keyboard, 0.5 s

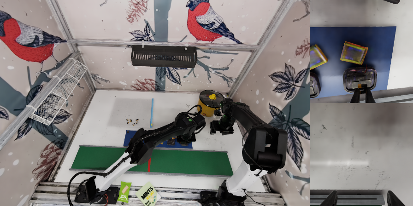R 388 730 396, 0 100 0, 100 0 -4, 64. L 194 771 361, 14 99 8, 99 -14 -4, 10. Camera 809, 1 75 66, 100 -1 0

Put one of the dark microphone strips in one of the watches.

L> d1 r1 x6
